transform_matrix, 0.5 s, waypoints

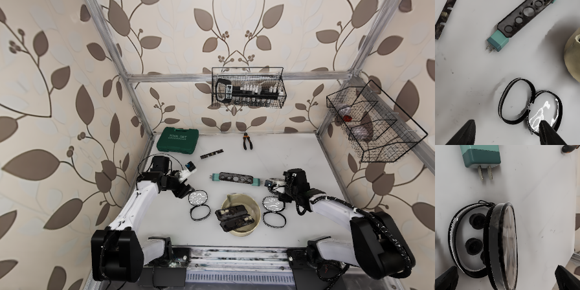R 311 -240 70, 67 6 -74, 73 -23 65, 93. L 266 218 150, 36 -48 -80, -79 -61 1, 62. Camera -145 48 887, 66 4 -75, 1 -100 -4
right matrix: 0.130 0.727 0.674 0.311 0.972 -0.229 0.060 -0.240 0.198 0.647 -0.736 0.070; gripper: 0.093
left matrix: 0.487 -0.795 0.363 0.266 -0.631 -0.607 -0.483 0.218 0.604 0.007 -0.797 0.150; gripper: 0.062

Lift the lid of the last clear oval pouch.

right matrix: 0.108 0.718 0.687 0.351 0.972 -0.223 0.079 -0.238 0.210 0.659 -0.722 0.087
left matrix: 0.492 -0.792 0.361 0.266 -0.628 -0.610 -0.483 0.218 0.603 0.011 -0.798 0.150; gripper: 0.063
